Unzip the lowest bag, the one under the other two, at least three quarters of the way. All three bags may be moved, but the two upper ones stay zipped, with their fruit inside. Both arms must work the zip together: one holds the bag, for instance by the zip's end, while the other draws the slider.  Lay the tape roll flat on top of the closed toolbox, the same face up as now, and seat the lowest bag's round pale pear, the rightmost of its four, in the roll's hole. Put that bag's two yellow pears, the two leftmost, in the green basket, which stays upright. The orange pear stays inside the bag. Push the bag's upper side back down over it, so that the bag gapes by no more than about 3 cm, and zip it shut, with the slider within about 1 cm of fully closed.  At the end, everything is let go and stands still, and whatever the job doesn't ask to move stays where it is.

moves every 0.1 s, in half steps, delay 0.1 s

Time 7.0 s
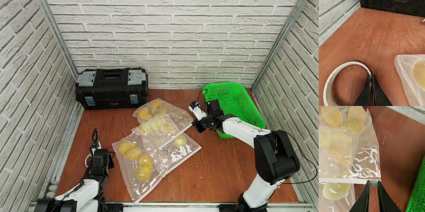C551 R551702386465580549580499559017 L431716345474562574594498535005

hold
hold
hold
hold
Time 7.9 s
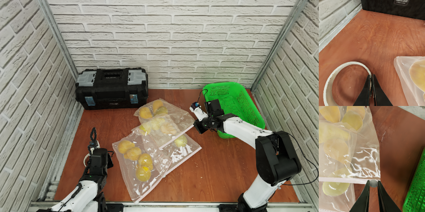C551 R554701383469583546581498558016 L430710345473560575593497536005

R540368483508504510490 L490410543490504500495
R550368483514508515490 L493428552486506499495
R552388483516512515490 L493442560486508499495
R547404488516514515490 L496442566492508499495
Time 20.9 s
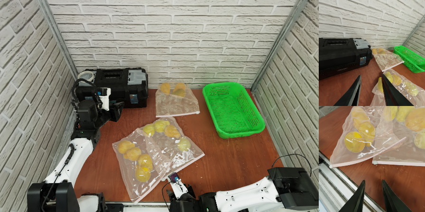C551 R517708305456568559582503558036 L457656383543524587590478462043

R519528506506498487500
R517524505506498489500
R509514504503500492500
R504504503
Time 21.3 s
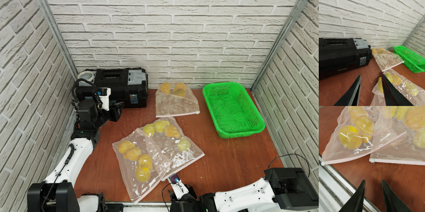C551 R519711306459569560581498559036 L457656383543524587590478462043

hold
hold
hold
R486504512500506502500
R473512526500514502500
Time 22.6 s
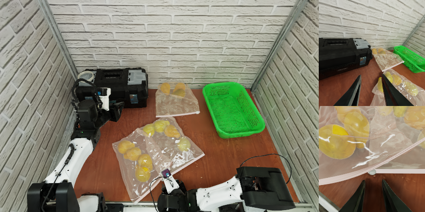C551 R513718314468569565587494549036 L457656383543524587590478462043

R481502513499502506500
R480502511
R481504513
R481506515
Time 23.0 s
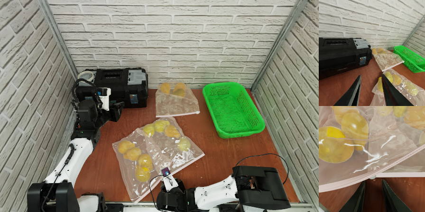C551 R512719316468568566588495548036 L457656383543524587590477462043

R481506515
R482504509
R485504503
R488504500
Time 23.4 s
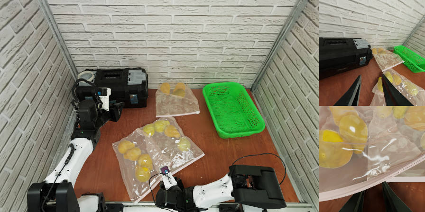C551 R511720318468567567588495547036 L457656383543524587590477462043

R490504500494498501500
R490504500494498501500
R490504500494498501500
R492504499
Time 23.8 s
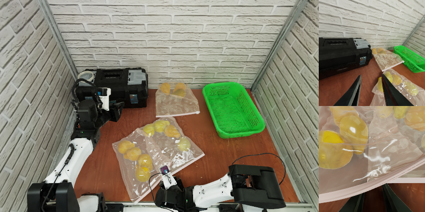C551 R510720318467567567588496547036 L457656383543524587590477462043

R494504497
R498504498
R498504498
R500504498
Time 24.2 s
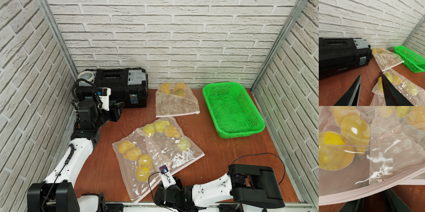C551 R509720318467568565588497548036 L457656383543524587590477462043

R502504498
R502504498
R502504498
R502504498
R502502498
R502504498
R504502499
R504502499500500498490
R504500499500500498490
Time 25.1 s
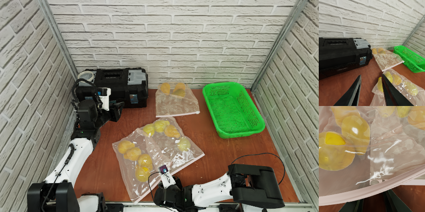C551 R509720318466568565588498548034 L457656383543524587590477462043

R504500499500500498468
R506500501500502498473
R508500501500502498485
R508500501500502498485
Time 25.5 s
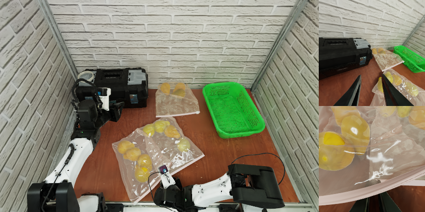C551 R508720318466568565588498548016 L457656383543524587590477462043

R508500501501502496485
R508500501
R506500501
R525496488
R541490475
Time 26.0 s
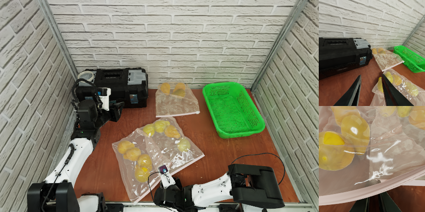C551 R508720318466569565588498548016 L457656383543524587590477462043

R556490470 L517504475
R564488471 L535508452
R561488479 L549512430
R540488491505502505490 L534506449
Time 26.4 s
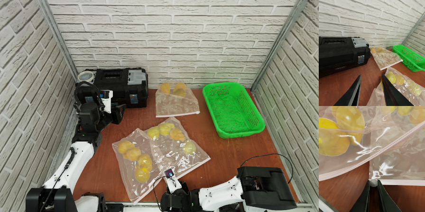C551 R517720313468571563587496549016 L461657378544524586589478460043

R540486491505502505490 L527510454
R544484492505504507490 L529518450496494501500
R555482486505502507490 L538526436494494501500
R540482493507504507490 L527518452496496501500
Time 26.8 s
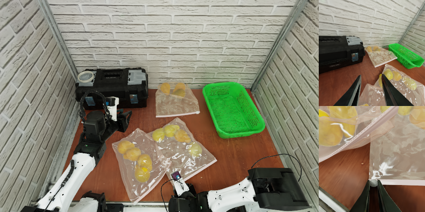C551 R525720310469571563587495549016 L468657369546523586589479459043

R536478494506504509490 L520516455496492499500
R536474494508506510490 L523522453494490501500
R548472491508504510490 L536528435494492501500
R533474498508506510490 L520520455496492501500
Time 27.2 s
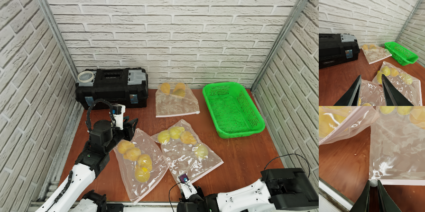C551 R532719307469572562587495550016 L476658359547523585588479457043

R524448504508506510490 L510522465496488501500
R517422509508506510490 L510524467496486501500
R506396509510506512490 L520528459491490496500
R494382509510504512490 L517524460490492490500
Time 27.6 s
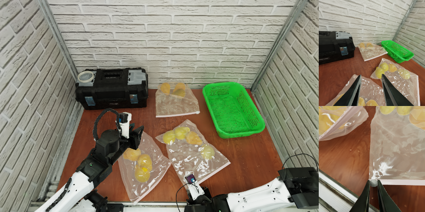C551 R538714305469573561587496549016 L482659351548523585587479456043

R494396511511504506490 L504518476488490488500
R497400516510504502490 L506522477483492481500
R498400520510504502490 L515524472478496476500
R496406520509502506490 L517524473478498476500
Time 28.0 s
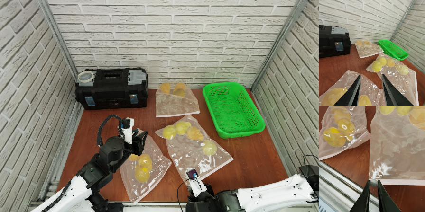C551 R537701305469573561587497549016 L485660346549524584586470458043

R486406530506496511490 L521526471475500471506
R478408541504488513490 L524530468472500464506
R475424534504488513490 L519526473477500471500
R459422535503480517490 L521524473475500469500
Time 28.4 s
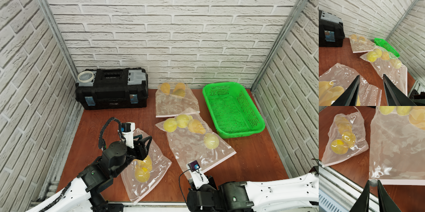C551 R537690310469573561588498548016 L489663341555525580579454460048

R448422539501474518490 L523520474476500467500
R446426539500476520490 L522520478479502470500
R449430523504480523490 L527520474478502465500
R452442506508482524490 L534516472475502459500
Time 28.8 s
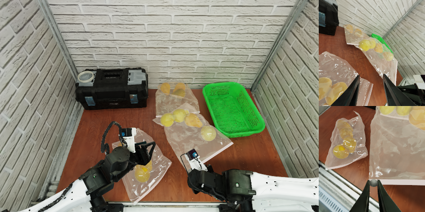C551 R535685316466576556585500552016 L493667336559528576572439466048

R461450503508488522490 L538512468472506452505
R464450506510494524490 L536510472471504448505
R466450508510496524490 L533506477471504448505
R468448510510498524490 L535504476471506446500
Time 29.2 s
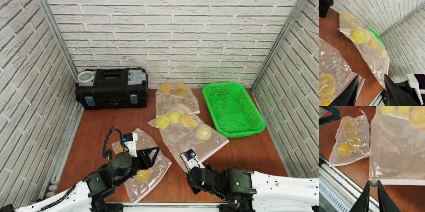C551 R534685315463577553582500557016 L497671332565526571558422475053

R470452511508498522490 L537500474472510444500
R474462509507500518490 L538498472472510444500
R482476507506500513490 L535498474471510446500
R491490504503502507490 L533494476474510451500
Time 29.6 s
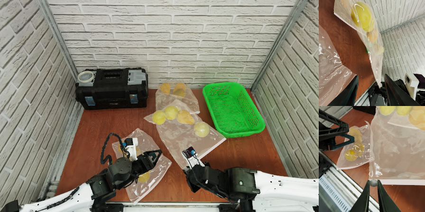C551 R530679316456572554581505558016 L501674328572520566537408486055

R499496504 L528490479480508456500
L521484486488506467500
R504504503 L519484487489506472505
R504504503 L516486489491506472505
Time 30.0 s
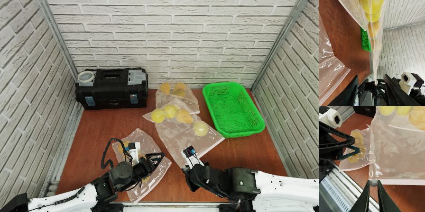C551 R529678316455570555581507558016 L504675326577514563522402496056

R504504501 L517496485489506474500
R502504500 L517498483487506473500
R502504500 L515494484490506476500
R502504498 L508488491495504481500
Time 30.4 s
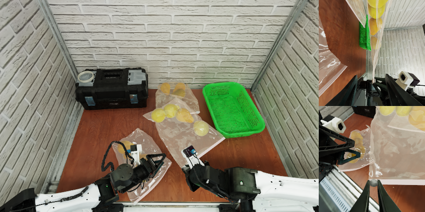C551 R529678317455570555581506558016 L506677324579511560512401502059

R502504498 L503486494499502486500
R502504498 L503484496500502490500
R502504498 L503492496501502494500
R502504498 L503494494
